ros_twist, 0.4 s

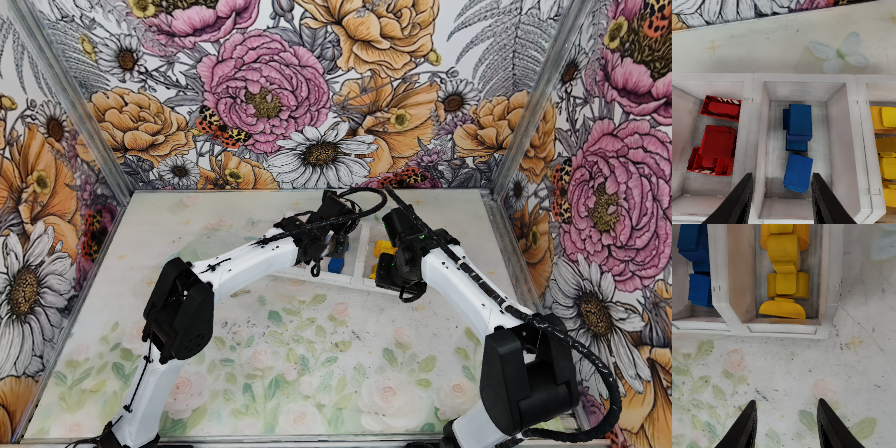R 328 -197 138, 33 10 -94, -17 -97 -17, 42. L 460 -55 127, 66 -13 -74, -19 -98 0, 42. Camera -146 -68 885, 65 0 -76, -1 -100 0

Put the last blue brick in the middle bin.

finished: true
